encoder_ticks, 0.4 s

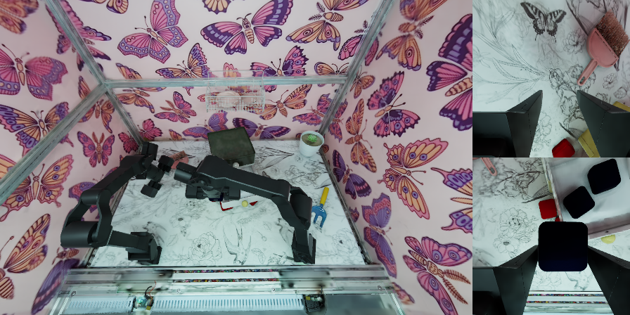R joints 69 108 108 -83 14 71, 171 35 205, 28 3 -96, -4 -100 -4, 54. L joints -1 82 56 -45 1 -68, 307 298 107, 32 -1 -95, 87 -38 30, 45. Camera -133 -50 799, 63 0 -77, -1 -100 -1
2838,3277,3281,1107,2212,2855,54,2039,2981,2687,1531,2054,1273,45

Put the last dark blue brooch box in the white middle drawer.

2665,3079,3006,1252,2192,2515,13,2039,2981,2687,1531,2054,1273,45
